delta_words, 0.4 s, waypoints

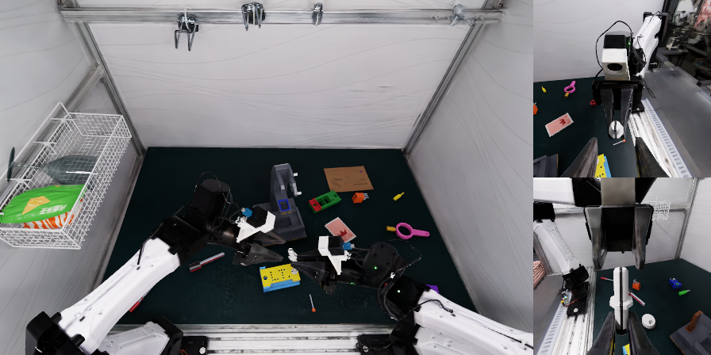R 76 625 266, -98 3 19, 19 4 98, 11. L 30 576 274, 95 25 -19, -20 -2 -98, 40. Camera 877, 1 77 64, 100 -1 0

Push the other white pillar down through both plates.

R right 0 close 11 L right 23 down 2 near 1 ccw 1 close 1
